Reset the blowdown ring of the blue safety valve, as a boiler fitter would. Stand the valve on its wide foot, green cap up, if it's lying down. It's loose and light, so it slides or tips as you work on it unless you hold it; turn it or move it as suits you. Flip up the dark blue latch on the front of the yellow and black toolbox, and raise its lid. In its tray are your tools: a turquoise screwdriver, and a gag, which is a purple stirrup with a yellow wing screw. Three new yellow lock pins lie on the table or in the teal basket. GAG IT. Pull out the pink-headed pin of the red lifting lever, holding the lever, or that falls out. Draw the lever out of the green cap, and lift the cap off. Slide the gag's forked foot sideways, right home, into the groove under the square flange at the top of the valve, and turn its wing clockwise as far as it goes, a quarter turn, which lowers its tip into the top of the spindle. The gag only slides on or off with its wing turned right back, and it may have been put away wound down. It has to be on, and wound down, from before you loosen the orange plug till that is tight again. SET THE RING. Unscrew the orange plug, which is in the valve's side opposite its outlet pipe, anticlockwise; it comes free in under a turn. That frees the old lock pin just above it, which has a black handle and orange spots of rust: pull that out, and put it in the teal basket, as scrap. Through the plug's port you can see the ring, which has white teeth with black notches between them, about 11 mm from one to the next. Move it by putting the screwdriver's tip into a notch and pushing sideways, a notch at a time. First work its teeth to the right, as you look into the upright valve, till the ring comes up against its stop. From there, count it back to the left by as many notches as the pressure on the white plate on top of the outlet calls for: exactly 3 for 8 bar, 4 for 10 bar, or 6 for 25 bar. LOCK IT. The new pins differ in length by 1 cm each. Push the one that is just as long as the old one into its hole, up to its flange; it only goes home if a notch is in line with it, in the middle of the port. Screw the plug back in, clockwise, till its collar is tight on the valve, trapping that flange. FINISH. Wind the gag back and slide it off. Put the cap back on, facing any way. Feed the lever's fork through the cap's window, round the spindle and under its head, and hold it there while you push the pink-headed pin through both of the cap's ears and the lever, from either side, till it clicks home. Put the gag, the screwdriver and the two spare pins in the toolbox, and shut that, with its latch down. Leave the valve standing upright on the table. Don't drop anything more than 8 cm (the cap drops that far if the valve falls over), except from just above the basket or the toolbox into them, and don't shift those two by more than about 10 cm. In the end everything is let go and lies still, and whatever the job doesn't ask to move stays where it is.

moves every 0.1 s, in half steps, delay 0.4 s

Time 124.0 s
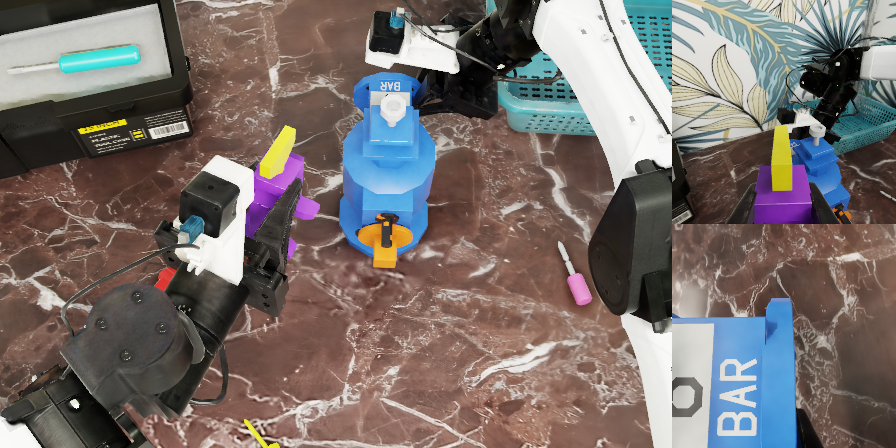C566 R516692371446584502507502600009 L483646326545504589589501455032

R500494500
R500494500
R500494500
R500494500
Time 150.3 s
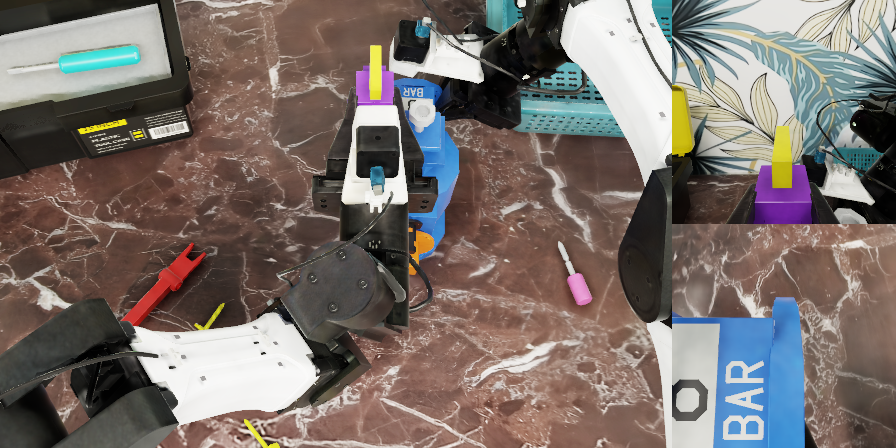C566 R521692368444583503507501600009 L503649347504481598600500496032

R488496497 L487500495
R488496497 L483500497
R488496497 L483500497
R488496497 L483500497
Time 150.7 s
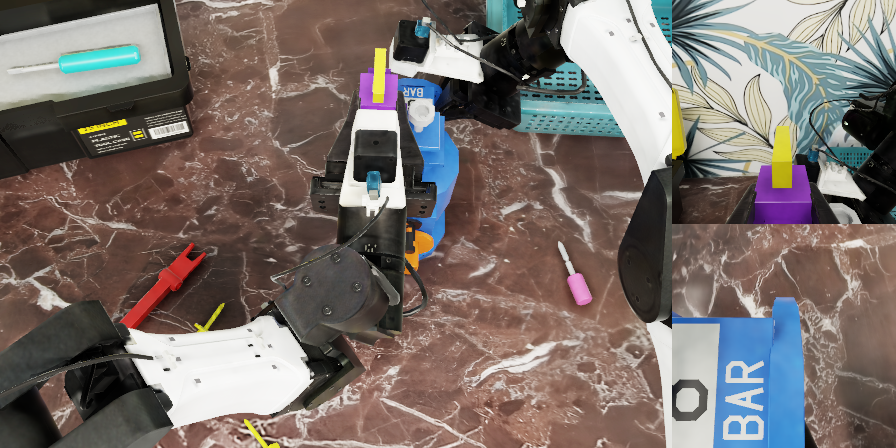C566 R521692368445583503507501600009 L504649346508480598600500492032

R488496497 L485500501
R488496497 L487500502
R488498497 L490498503
R488498497 L490498503
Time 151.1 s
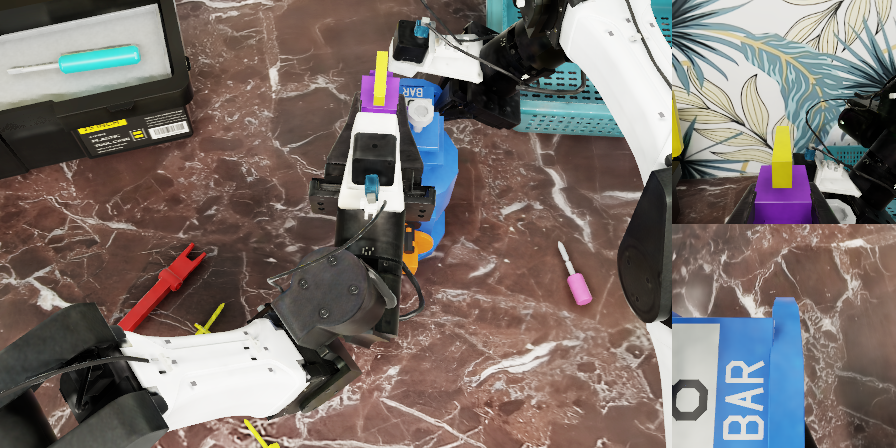C566 R521692368445583503507501600009 L504649346510480598600501490032

R490498498 L493498503
R490498498 L495498503
R488498497
R488498497
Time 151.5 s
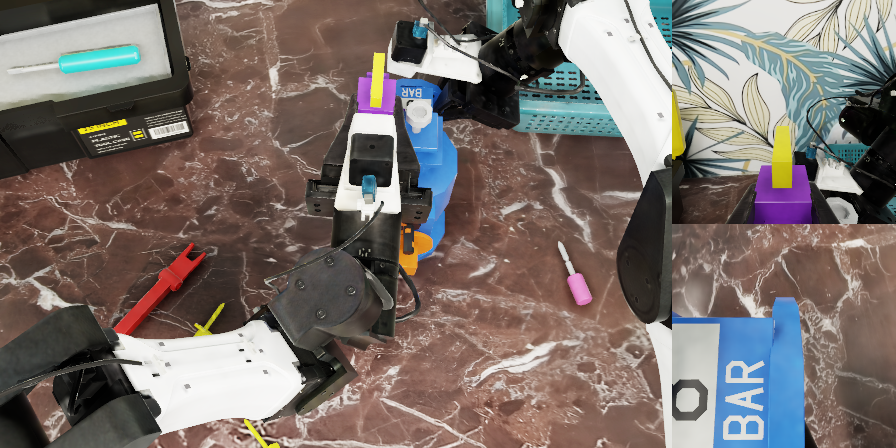C566 R521692368445584503507501600009 L503649345510481598600501491032

R488498497
R490498498
R489498496 L506498499
R489498496 L513498498
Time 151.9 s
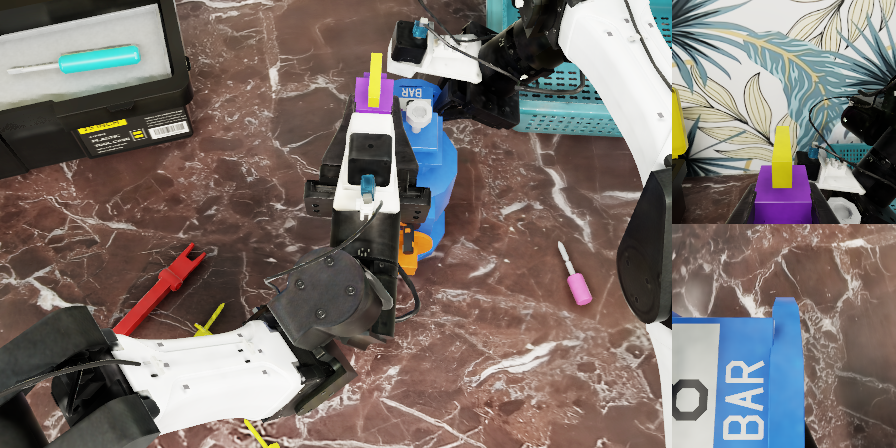C566 R521692368445584503507501600009 L503649345509482598600501491032

R488498497 L517498498
R488498497 L522498500
R488498497 L528498498
R489498496 L532500498
R489498496 L537500498
R488498497 L537500498
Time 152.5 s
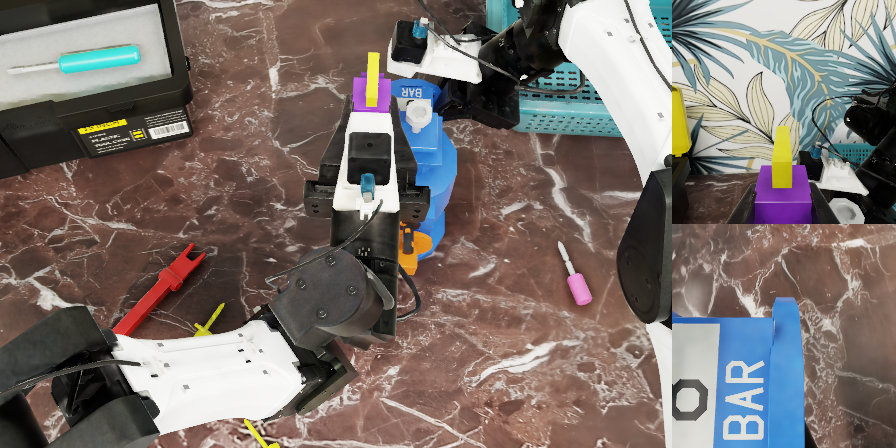C566 R521692368445584503507501600009 L503649346507482598600501493032

R488498497 L534500497502506499490
R488498497 L529500495504508498490
R490496498 L529500495504508498490
R490498498 L527500496503508496490
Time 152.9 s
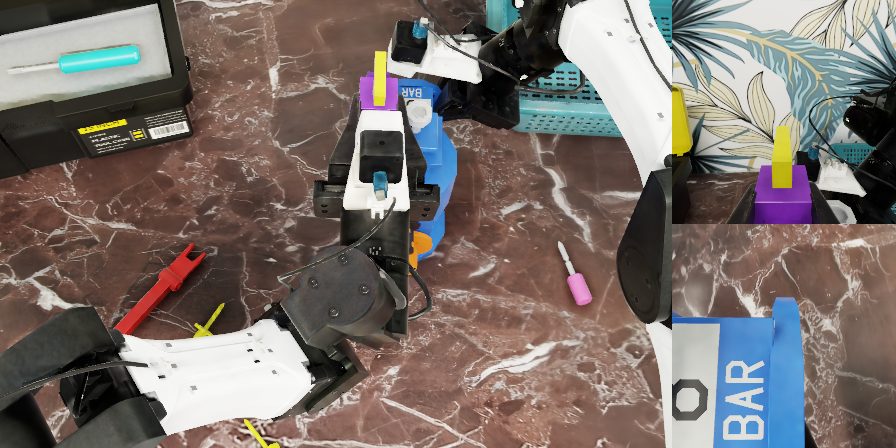C566 R521692368445584503507501600009 L504649346505483598600502495032

R488498497 L527500496503508496490
R488498497 L527500496503508496490
R489498496 L524500495504508498490
R488498499 L518500496504508498490
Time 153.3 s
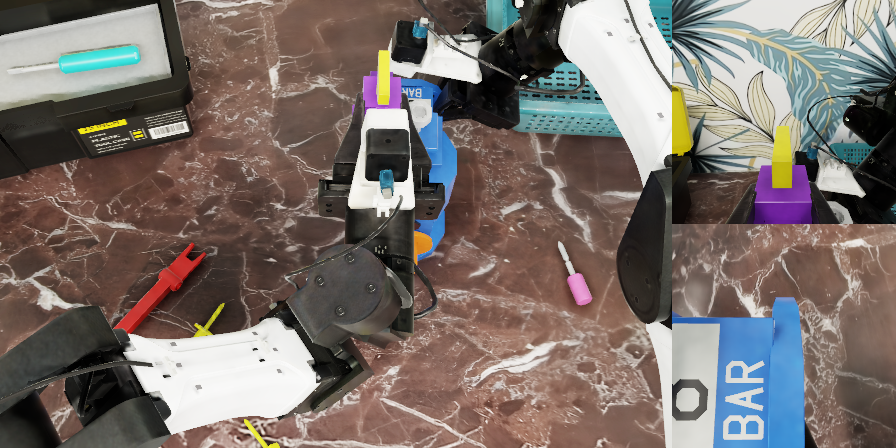C566 R521692368445584503507501600009 L505649346505483598600502496032

R490498498 L511500495504506498490
R490498498 L509498496
R490498498 L505498497
R489498496 L503498496
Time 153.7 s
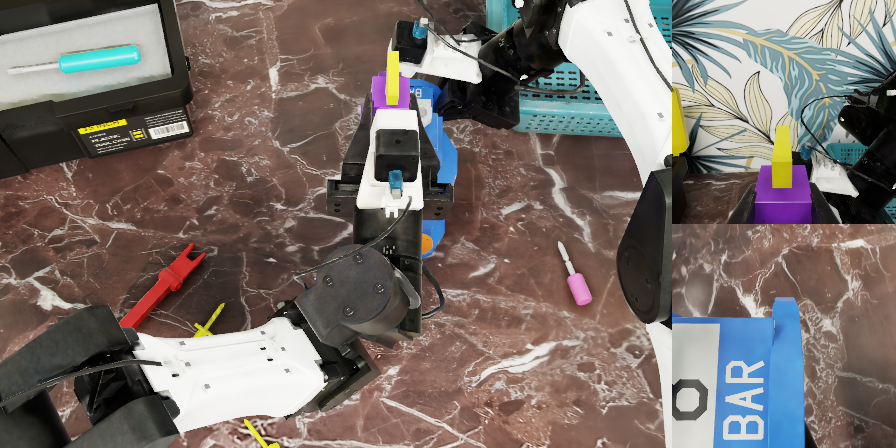C566 R521692368445584503507501600009 L507649346506483598600502495032

R488498499 L503498496
R490498498
R490498498
R490498498
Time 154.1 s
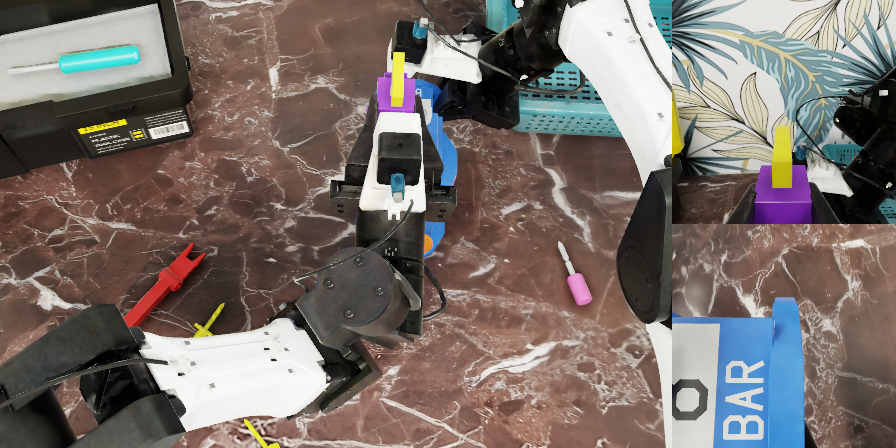C566 R521692368445584503507501600009 L508649346507482598600502493032

R490498498 L510498497
R490498498 L518498496
R490498498 L525498497
R490498498 L525498497
R490498498 L523500498
R490498498 L521500498
R490498498 L517498498
R490498498 L511498499
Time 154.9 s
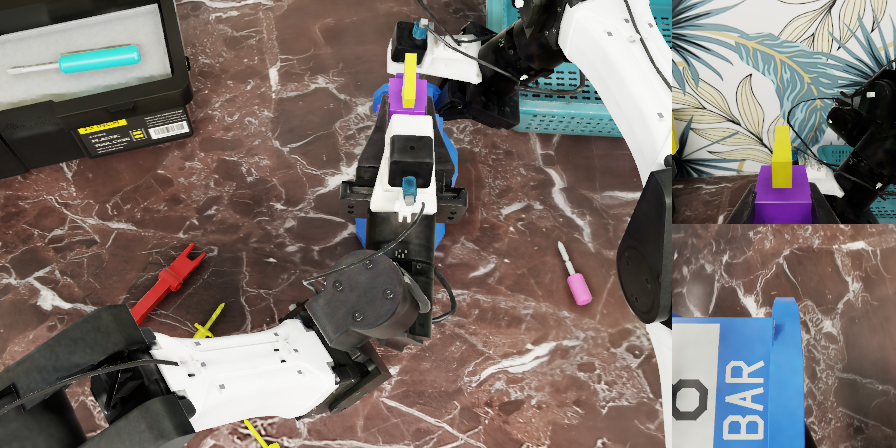C566 R521692368445583503506500600009 L511649345508481598600502492032

R490498498 L512498501
R490498498 L511500499
R490498498 L509500500
R490498498 L503500501
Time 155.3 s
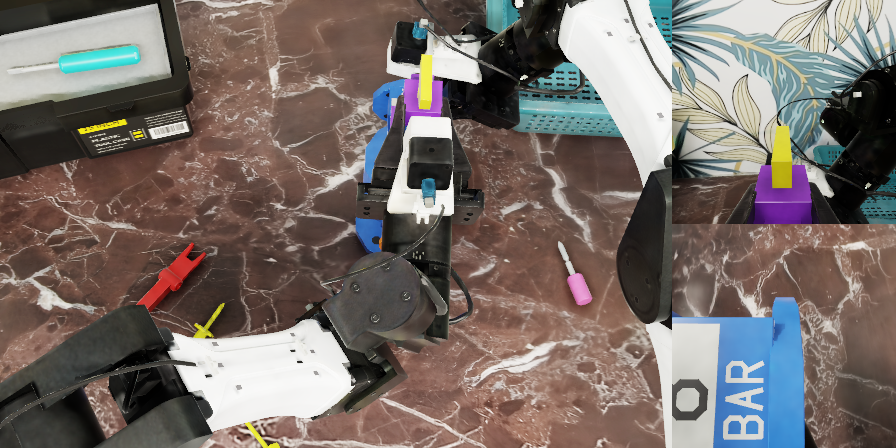C566 R521692368445583503506500600009 L513649345508481598600502493032

R490498498 L497500504
R490498498 L496500502
R490498498 L496500502
R490498498 L496500502
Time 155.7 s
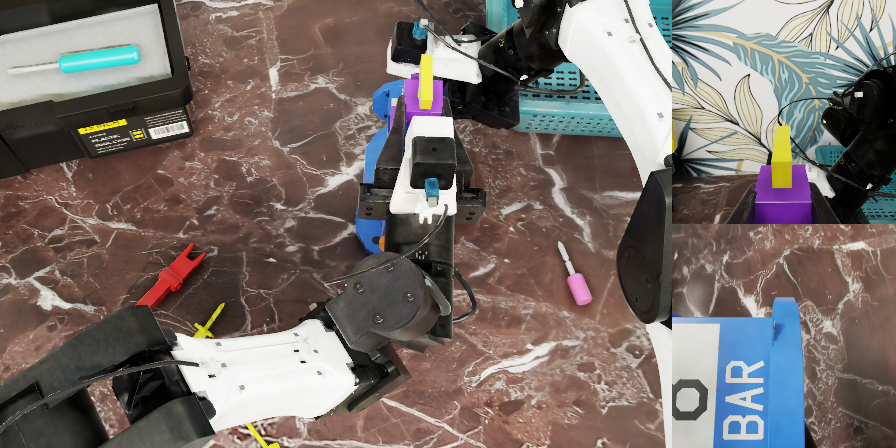C566 R521692368445583503506500600009 L513649345507481598600502494032

R490498498
R490498498
R490498498
R490498498
R490498498
R490498498
R490498498
R490498498
R490498498
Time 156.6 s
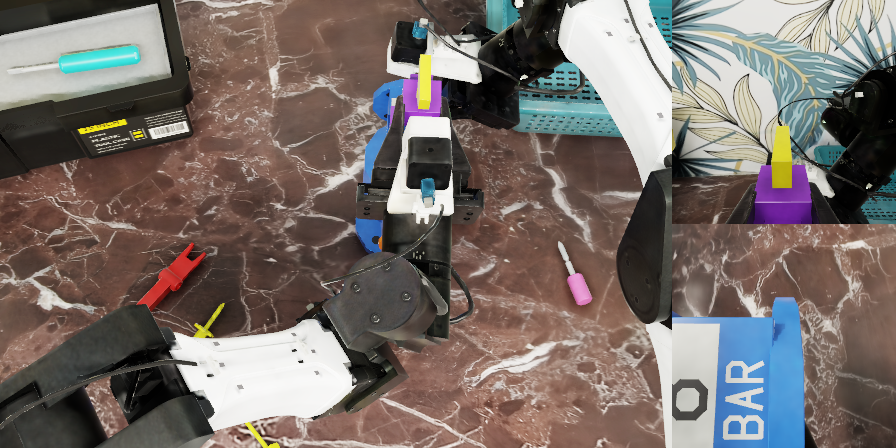C566 R521692368445584503506500600009 L513649345507481598600501493032

R490498498
R490498498
R490498498 L498500501498500501526
R490498498 L498500501498500501526
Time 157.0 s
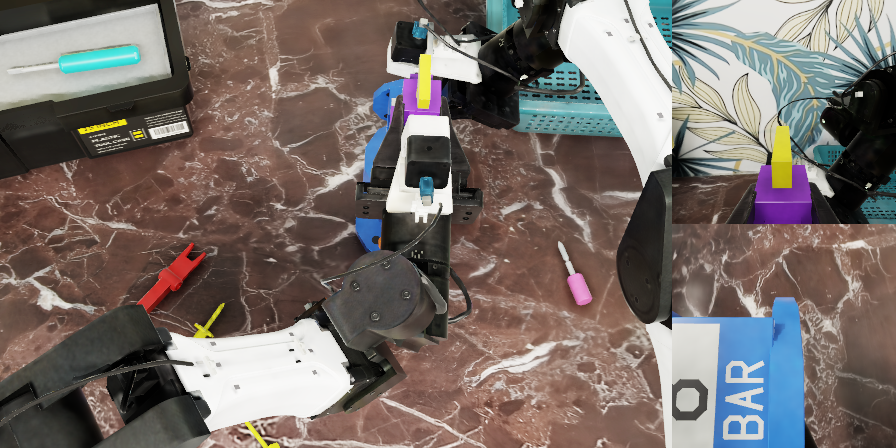C566 R521692368445584503506500600009 L513649345508481598600501492032

R490498498 L498500501500498500524
R490498498 L489498505499494498500
R490498498 L484498508499492498500
R490498498 L486498507499492498500
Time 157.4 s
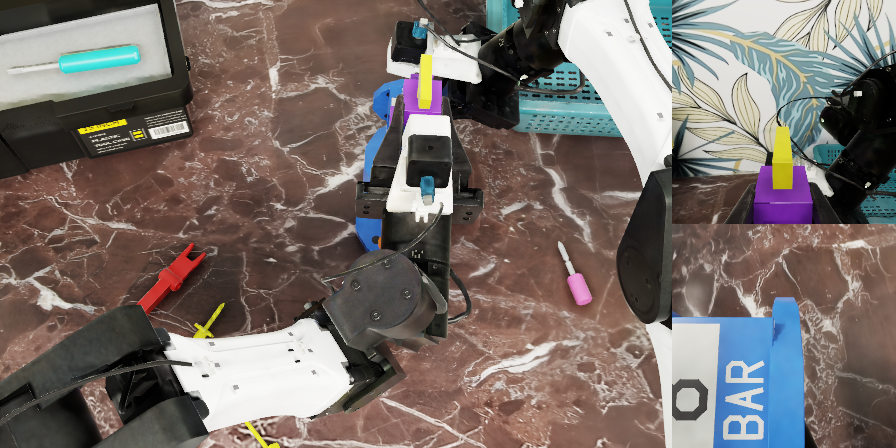C566 R521692368445584503507501600009 L514649345509482598600502491044

R490498498 L487498506499492498500
R490496498 L489498505499494498500
R490498498 L493490503
R490498498 L496482502
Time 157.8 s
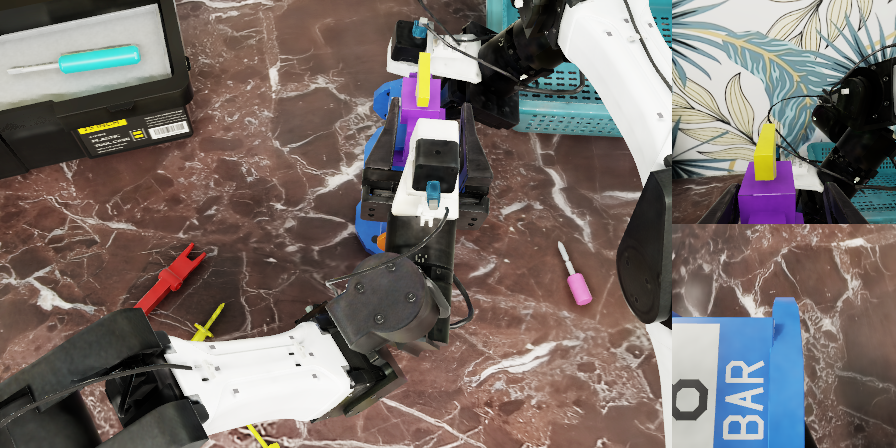C566 R521692368446584503507501600009 L515649344511482598599502489057

R490498498 L498472501496498500500
R490498498 L499464503491498500500
R490498498 L499466503480498501500
R490498498 L502474504473500500500
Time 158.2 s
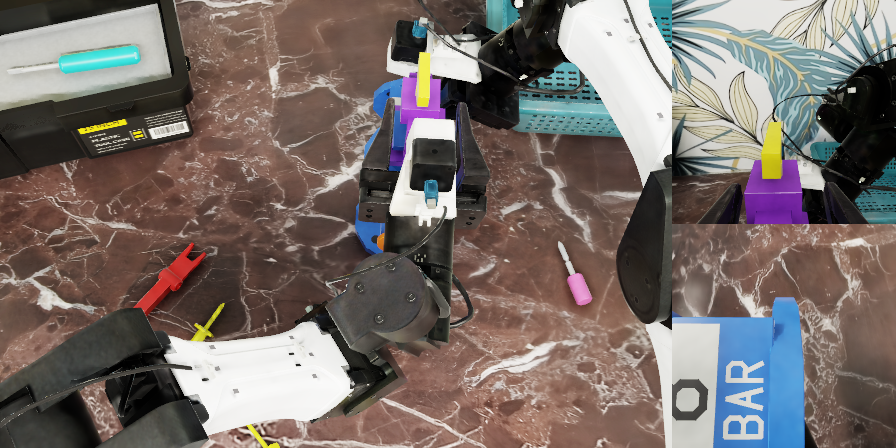C566 R521692368446584503507501600009 L514650344509482598600502491057

R490498498 L503488505466500503500
R490498498 L505502506462500505500
R490498498 L505514506459498507500
R490498498 L504520503456498510500
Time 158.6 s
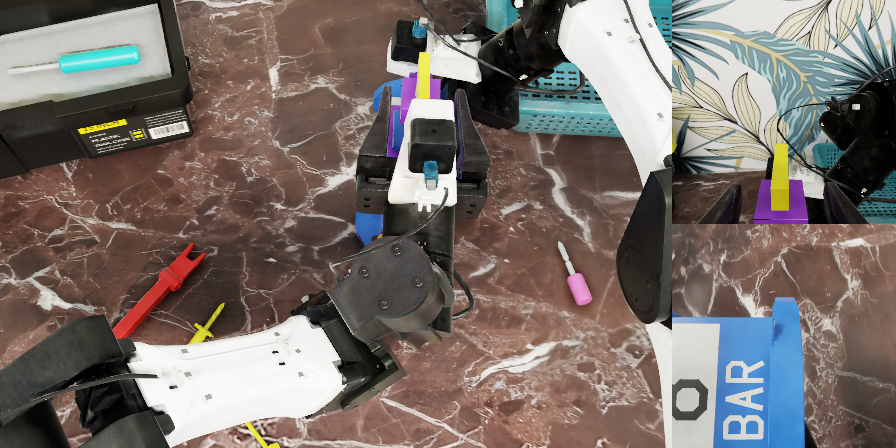C566 R521692368446584503507501600009 L513644344508487599600501492057

R490498498 L501524502467498509500
R490498498 L496526497478500509500
R490498498 L496528497486500507500
R490498498 L499520498492500506500
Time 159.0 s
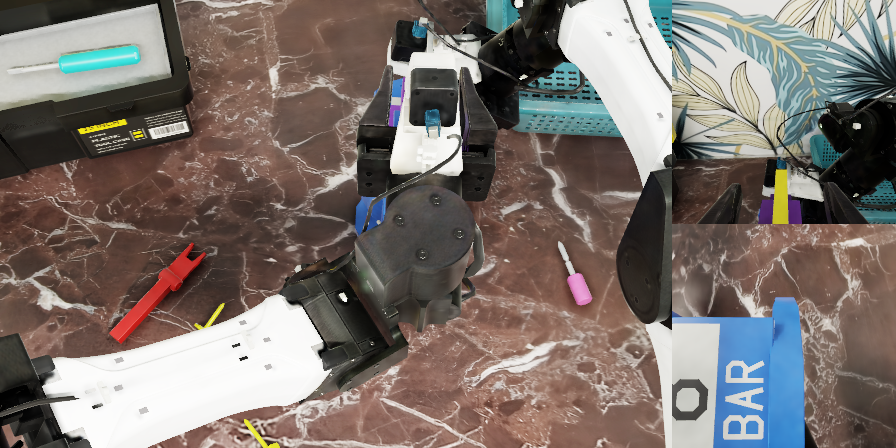C566 R521692368446584503507501600009 L514639346508504600600498492057

R490498498 L502510499
R490498498
R490498498
R490498498 L503496501
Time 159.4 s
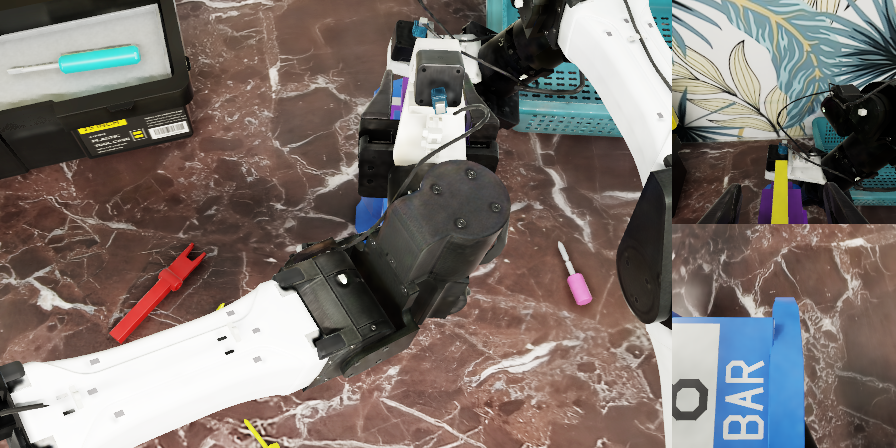C566 R521692368446584503507501600009 L513641345507513599600501493057

R490496498 L503496501
R490498498 L503496501
R490498498
R490498498
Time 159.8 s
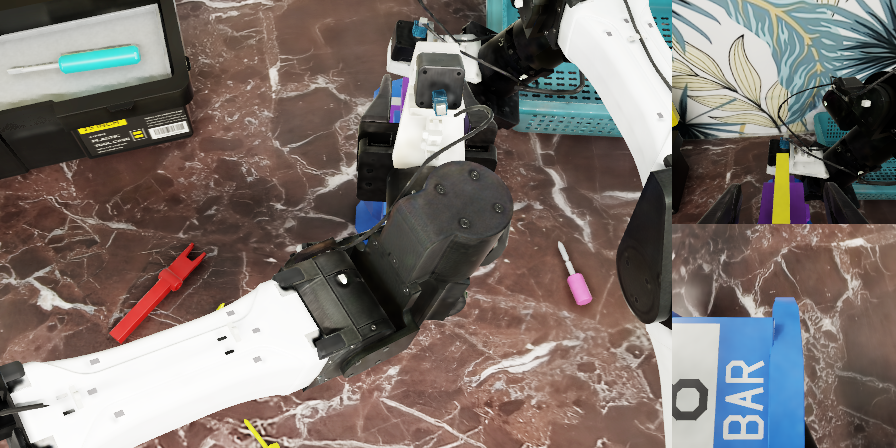C566 R521692368446584503507501600009 L513643345506515599600502493057

R490498498
R490498498
R490498498
R490498498 L502502504500500500495
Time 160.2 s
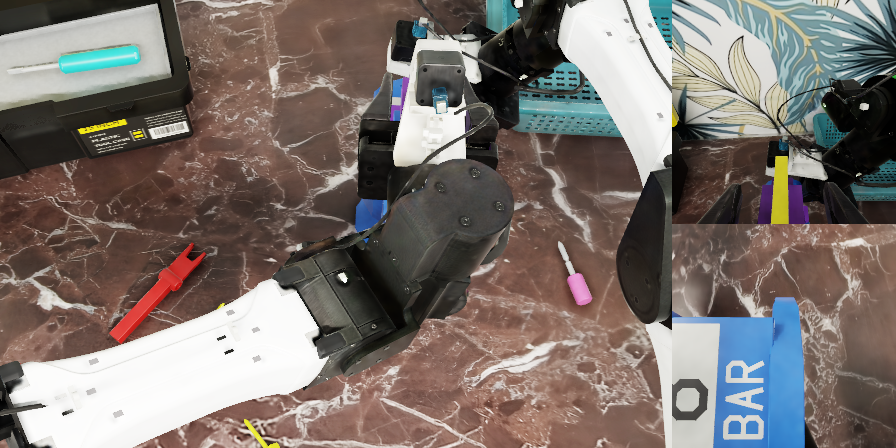C566 R521692368446584503507501600009 L513642345507514599600502493057

R490498498 L501502506500500500495
R490498498 L501502506500500500494
R490498498 L502504504500502500494
R490498498 L504506503500502500494
R490498498 L501506502500500500494
R490498498 L501506502500500500494
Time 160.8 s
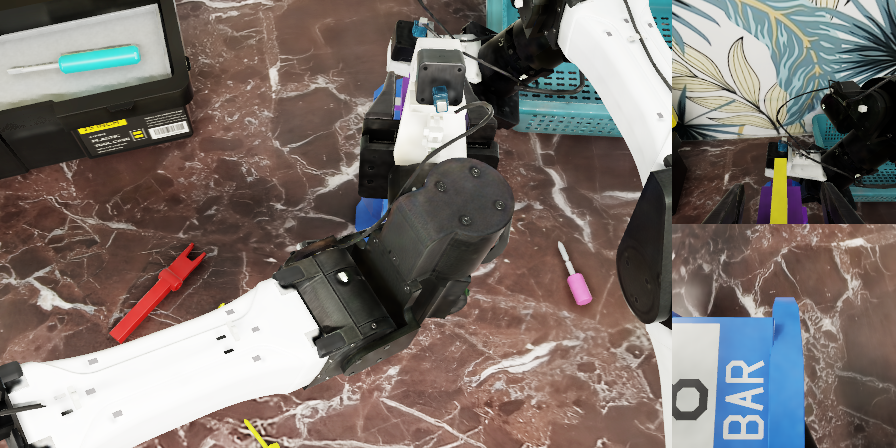C566 R521692368446584503507501600009 L514641345507514599600501493052

R490498498 L501506502500500500494
R490498498 L501506502500500500494
R490498498 L499506503500500500494
R490498498 L501506502500508500494
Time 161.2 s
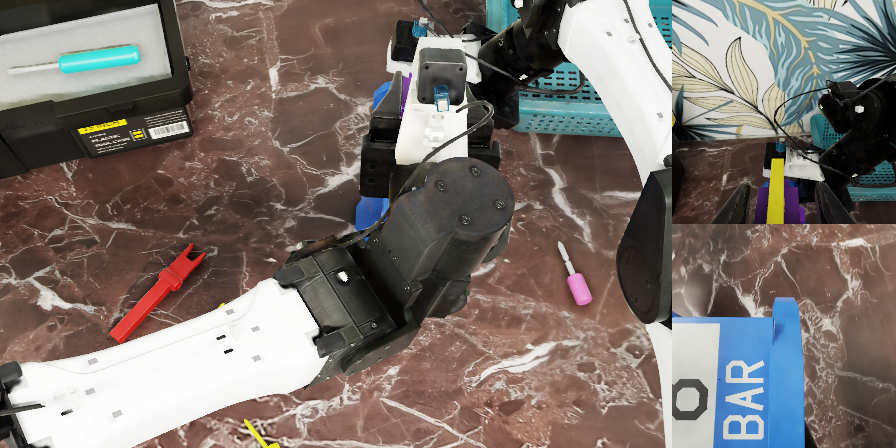C566 R521692368446584503507501600009 L514641345508514599600501492044

R490498498 L503508501499518503494
R490498498 L504508498499528503494
R490498498 L505498496501534502494
R490498498 L505484491502538499494
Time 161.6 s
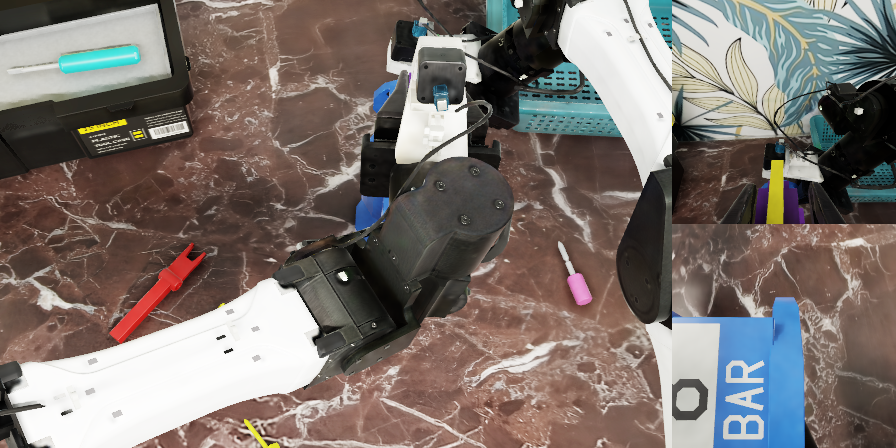C566 R521692368446584503507501600009 L514641345508514599600500492036

R490498498 L507484492502538499494
R489498496 L509484491503540501494
R490498498 L510484488503540501494
R490498498 L509486487503542501494
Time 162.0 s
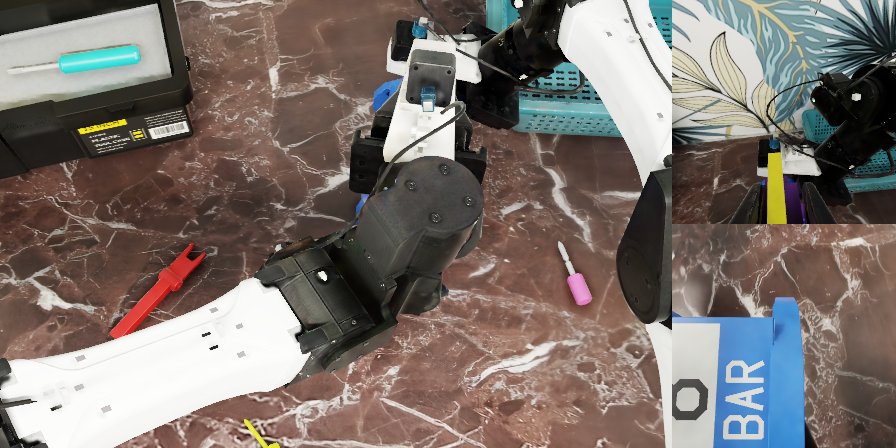C566 R521692368446584503508501600009 L514644346519515597598501481028

R490498498 L509486487504542498494
R489496496 L511486486504542498494
R489496496 L512486483504544498494
R489496496 L514488482503546501494
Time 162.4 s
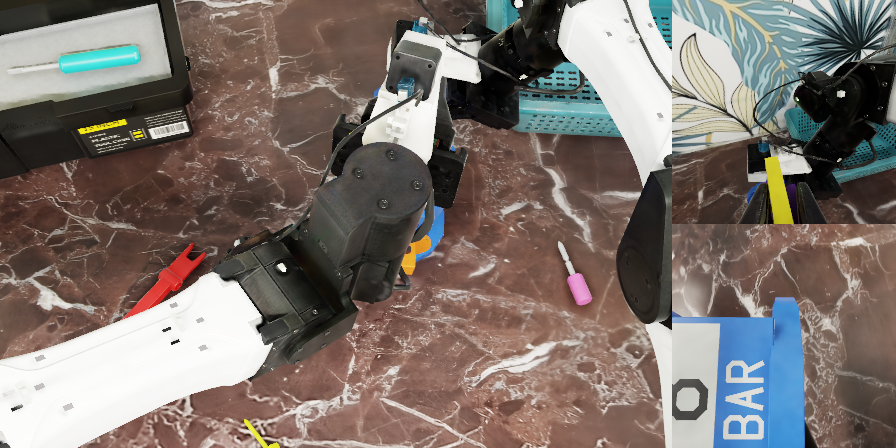C566 R521692368446584503508501600009 L514644347534516593594501465020

R490498498 L513490480503550501495
R490498498 L514490478503556501495
R489496496 L513490476504562500495
R489496496 L513490476504566500495
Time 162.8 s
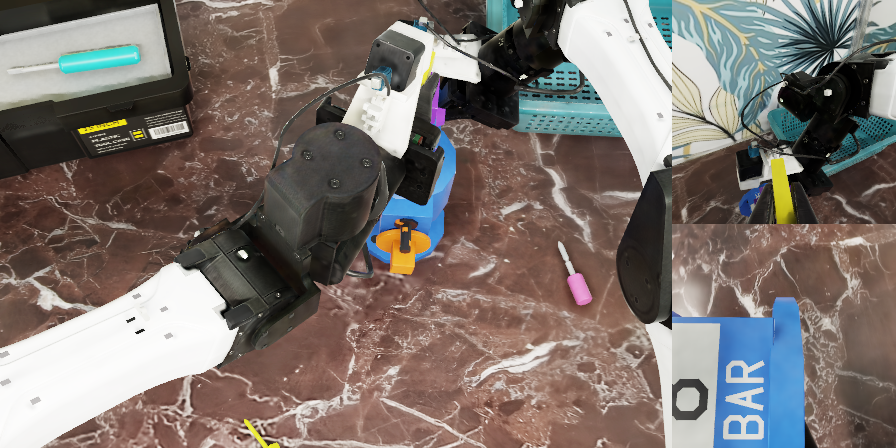C566 R521692368446584503508501600009 L514644347550515585586500450012

R489496496 L512490474504566500495
R489496496 L512490474505566502507
R489498496 L515490475505566502500
R490496498 L518492478504568500500
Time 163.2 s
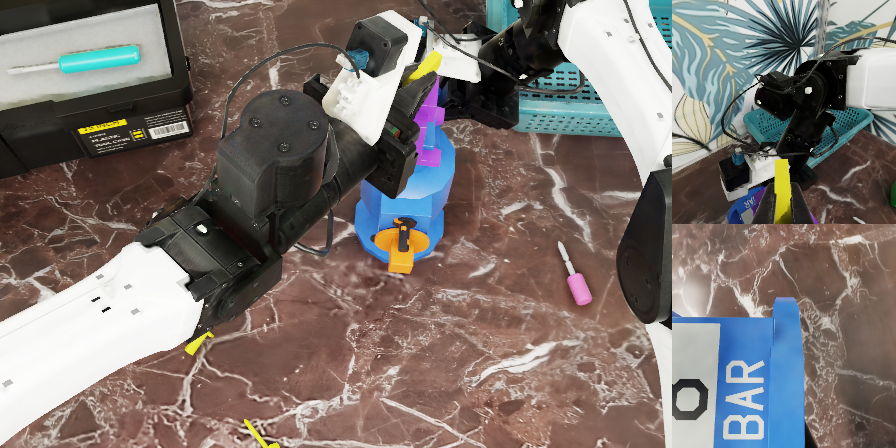C566 R521692368446584504509501600009 L514643348569516571572499431009

R490498498 L518492478504568500500
R490496498 L516490479504566498500
R490496498 L514492478504566498500
R489496496502494504492 L514492478504566498500
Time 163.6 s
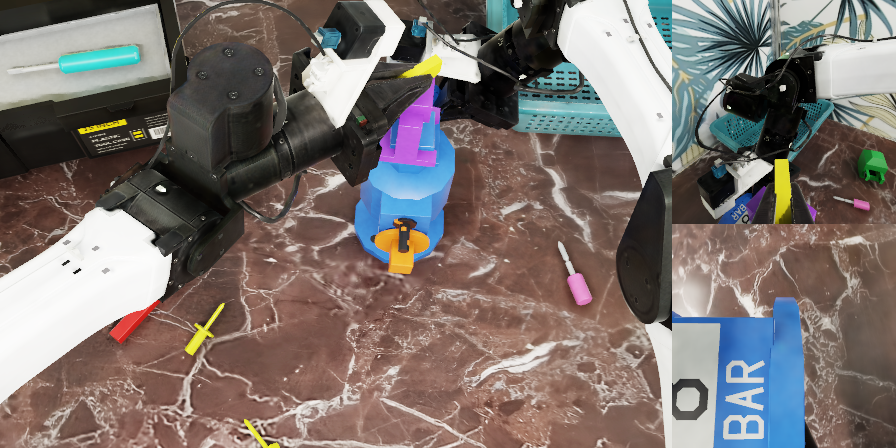C566 R521692368446584504509501600009 L514643347586516549549499413009

R489496496502494504492 L512492479504564498500
R489496496504492503492 L511492477504564498500
R489496496504492503492 L509492478505562497500
R489496496504492503492 L506492481505556497500
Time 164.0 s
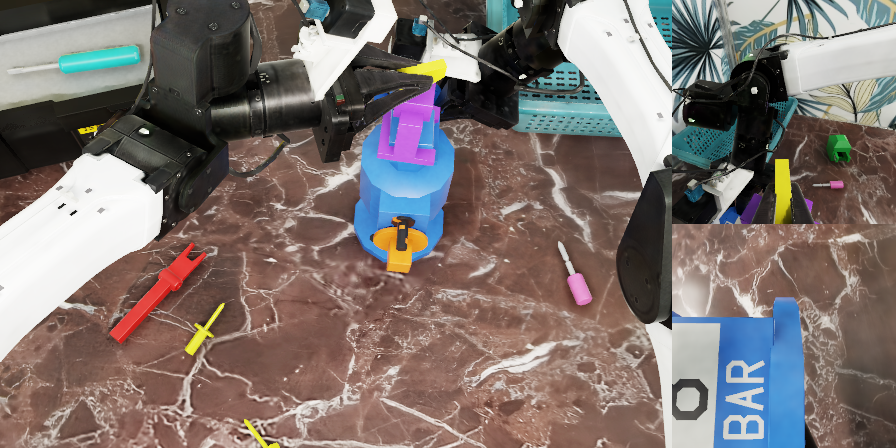C566 R521693368446584504510502599009 L514643347597516521521498402009

R487496495504490503492 L505492482507548497500
R487496495504490503492 L504492480507532497500
R487494495505490502492 L502492481509518496500
R487494495505490502492 L503492483509506496500
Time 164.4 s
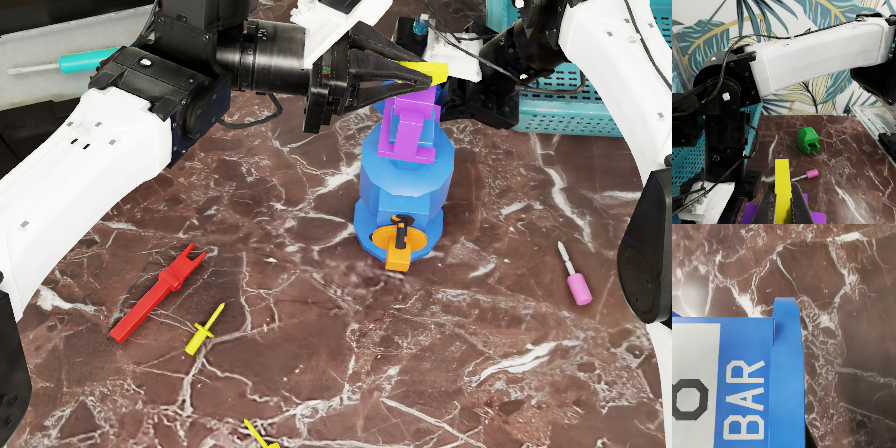C566 R522693369446584504511503599009 L515643347598515491491496400009

R487496495505490502492 L502492486507502497500
R487496495504490503492 L500492487507492497500
R487496495503492501492 L498492487505480497500
R489496496503492501492 L500492491506482499500
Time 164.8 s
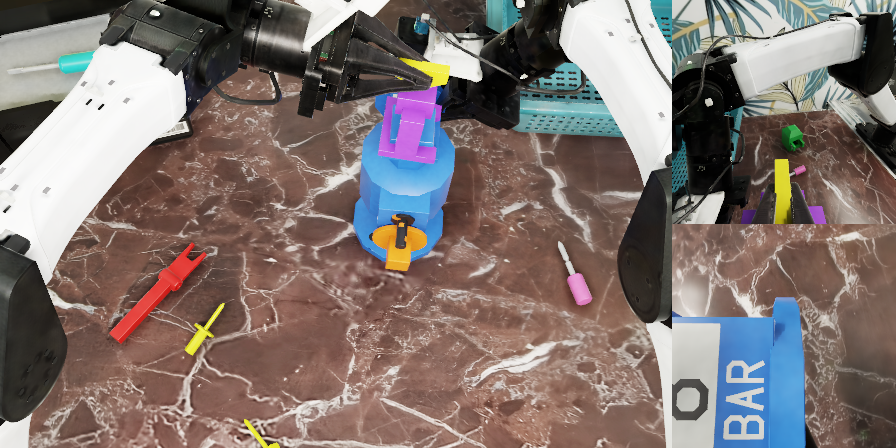C566 R522693369446584504511503599009 L515643347596515478478496402009

R492498497 L503490496503486501500
R495498498 L504490500502494499500
R495498498 L504490498
R495498498 L504490498
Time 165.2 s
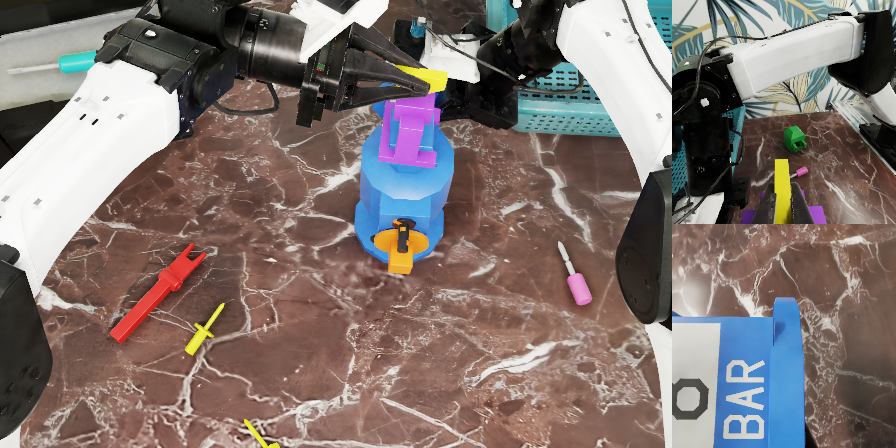C566 R521692368446584504508501600009 L514643345597514482482499402009

R495498498 L504490498
R495498498 L504490498
R495498498 L504490498
R495498498 L504490498
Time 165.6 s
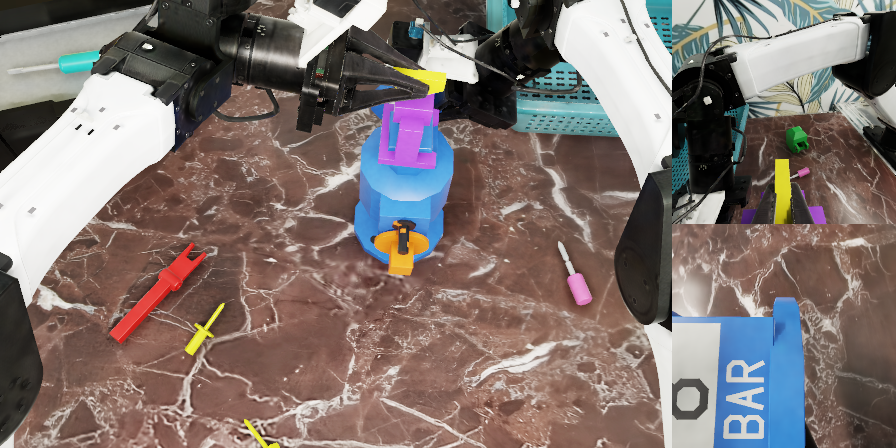C566 R521692368446584504507500600009 L514643345598514484484498401009

R495498498 L504490498
R495498498 L502490499
R495498498 L501490497
R495498498 L501492497
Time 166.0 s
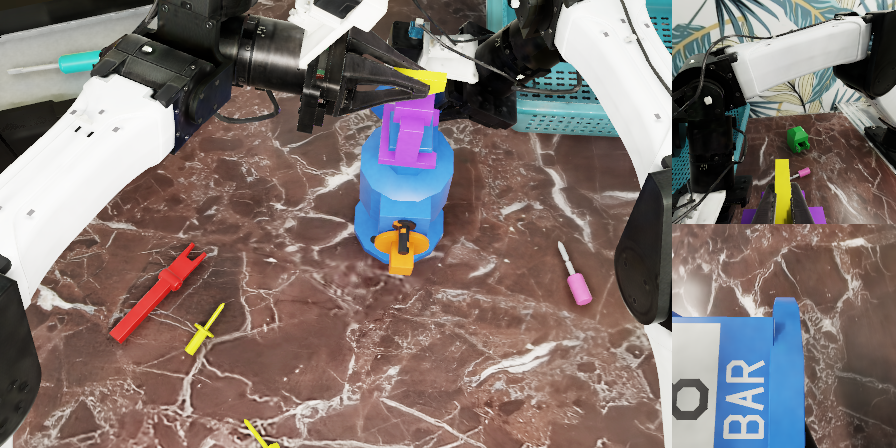C566 R521692368446584504507500600009 L514643345598514485485498401009

R495498498 L501492497
R495498498 L501492497
R495498498 L499492498
R495498498 L499492498
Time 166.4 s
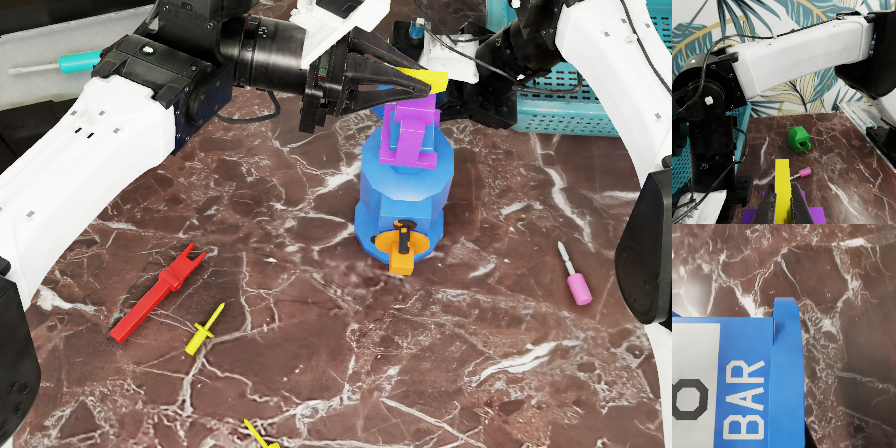C566 R521692368446584504507500600009 L514643345598515486486498401009

R495498498 L499492498
R493498499 L499492498
R495498498 L499492498
R495498498 L500494500
R495498498 L500496500502500499524
R495498498 L500500500502500499524
R495498498 L499504498498500501516
R495498498 L497520499491502504500
R495498498 L459526507487502506500
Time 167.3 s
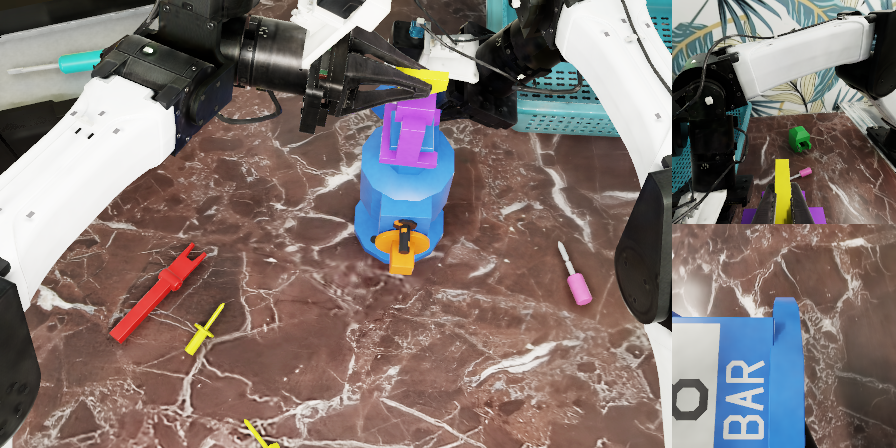C566 R521692368446584503507500600009 L515643345598515486486499401013

R495498498 L421526512486502507500
R495498498 L419524508483504506500
R495498498 L427524504481504507500
R495498498 L458536482483502511500
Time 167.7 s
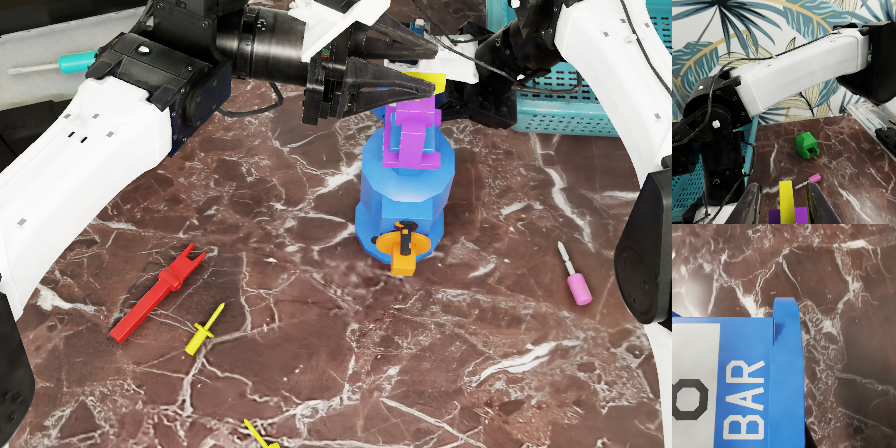C566 R521692368446584503506500600009 L515639345599512488487507401033

R496498500 L477546467486500513500
R495498498 L477568438502484523500
R495498498 L471590421518470533500
R496498500 L476602418533458540500
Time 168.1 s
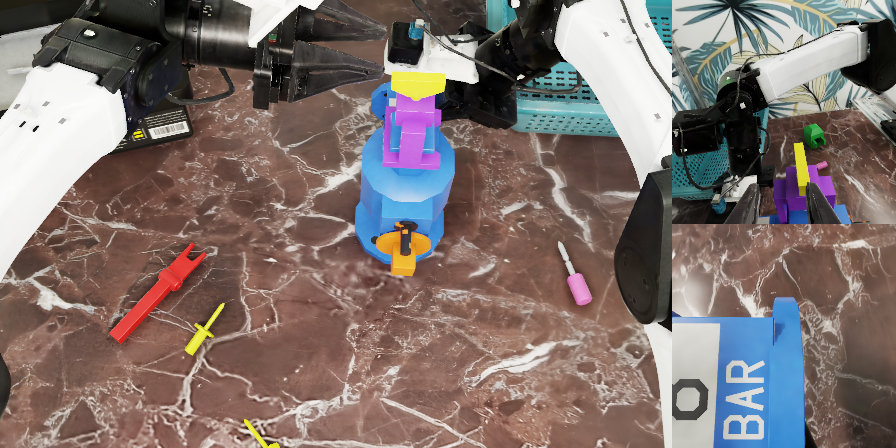C566 R521692368446584503506500600009 L504637349599514492491510401033

R496498500 L482598435545452543500
R496498500 L492602461548446544500
R497498499 L497610479549442545500
L499614494548438548500
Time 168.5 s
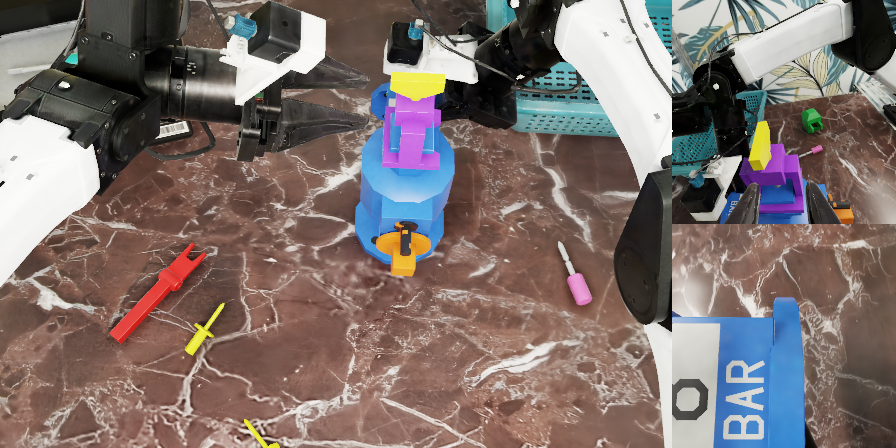C566 R520692368446584503506500600009 L501643337597523502498518402033

L498614496548436548500
L496608502550434549500
L493602503554432547500
L489596505555430549500
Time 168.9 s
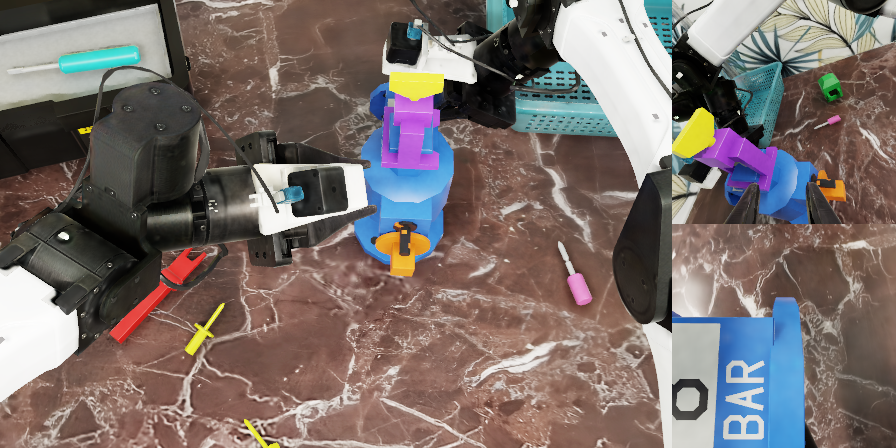C566 R520692368446584503506500600009 L502652324589534531512547412033

L489598505557428548500
L487604504556428551500
L483604502556426551500
L481594498558426550500
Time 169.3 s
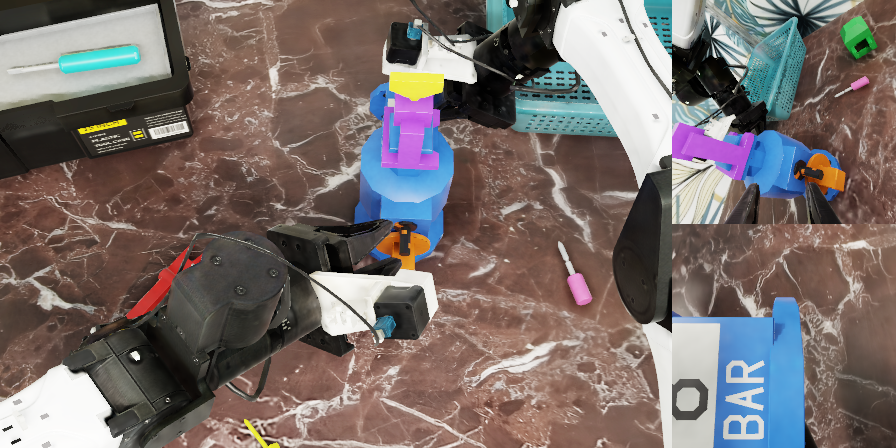C566 R520692368446584503506500600009 L507663316571536560520572434033

L483584493561428548500
L484564494556436542500
L486548494550442534500
L478524509533456522500
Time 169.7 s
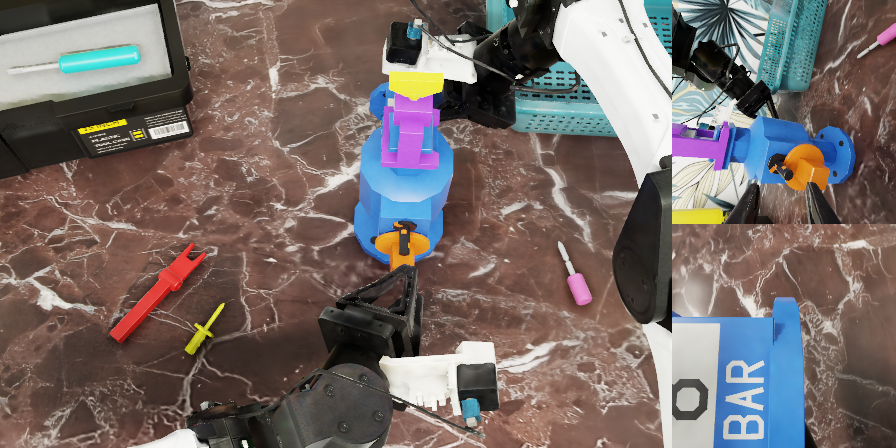C566 R520692368446584503506500600009 L512676312545526586517592463033

L476514520518470514500
L476510543508484512500
L489522559502492513500
L492538553498496519500
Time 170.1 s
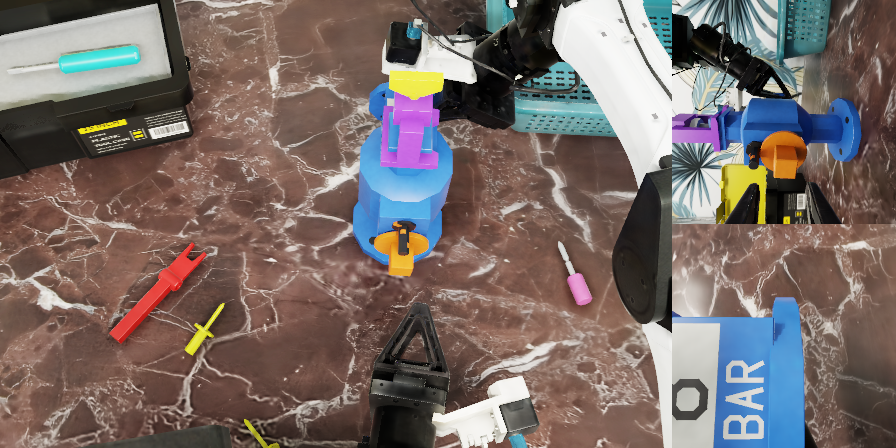C566 R520692368446584503506501600009 L514686309517505598504600494033

L500548533497502521500
L508554512496506524500
L512556503494508525500
L511556504494506525500
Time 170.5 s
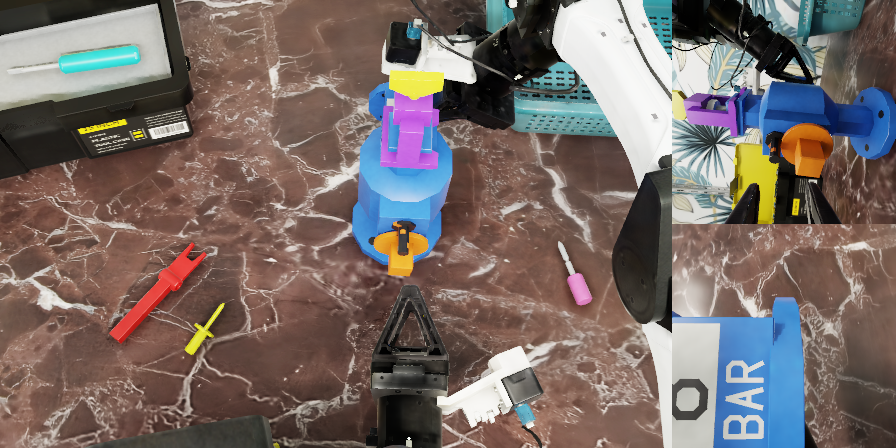C566 R520692368446584503506501600009 L511681314505498600509600502033

L511556504494506525500
L509552505495506522500
L504540503495504518500
L501522502498502510500
